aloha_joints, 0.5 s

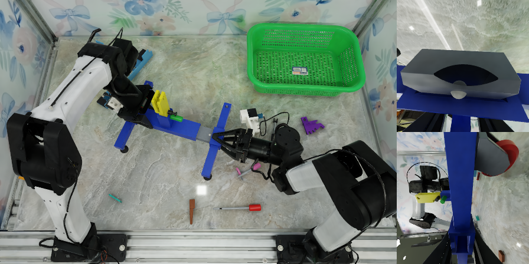R joints 24 102 22 74 -49 85, 278 -45 136, 29 95 -8, -3 -7 -100, 30. L joints -14 116 100 -79 27 -84, 343 141 134, -19 -43 -88, 94 -34 -4, 47. Camera -2 0 844, 39 1 -92, 0 -100 -1
[-0.242, 2.032, 1.752, -1.373, 0.477, -1.459, 0.50, 0.419, 1.785, 0.380, 1.293, -0.852, 1.487, 0.32]

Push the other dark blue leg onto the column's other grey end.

[-0.242, 2.032, 1.752, -1.372, 0.478, -1.461, 0.06, 0.420, 1.789, 0.395, 1.284, -0.852, 1.487, 0.29]
